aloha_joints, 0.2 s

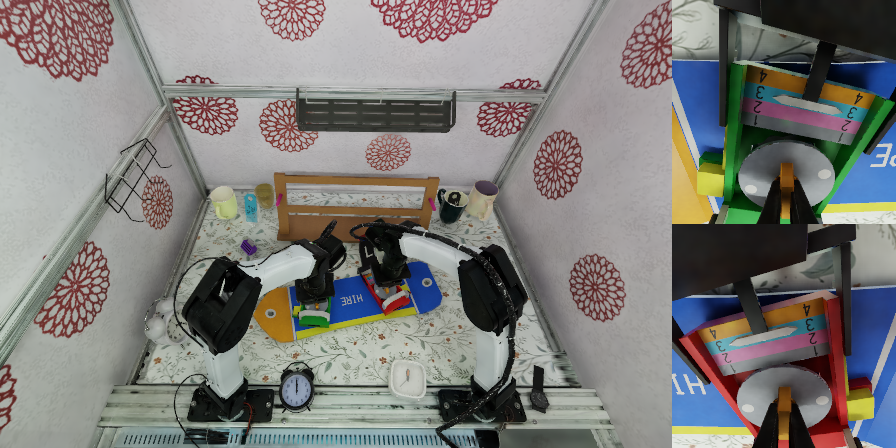R joints 33 115 84 -60 -1 21, 312 -99 52, 1 1 -100, 21 -98 -1, 8. L joints -37 105 69 -53 -1 -48, 260 109 52, 3 -1 -100, 17 -99 1, 8. Camera -140 60 876, 64 -1 -77, 0 -100 1
[-0.640, 1.826, 1.205, -0.932, -0.011, -0.832, 0.08, 0.568, 2.009, 1.470, -1.054, -0.025, 0.366, 0.08]

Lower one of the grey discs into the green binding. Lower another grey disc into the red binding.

[-0.638, 1.851, 1.201, -0.928, -0.006, -0.886, 0.00, 0.568, 2.020, 1.438, -1.036, -0.022, 0.339, 0.00]
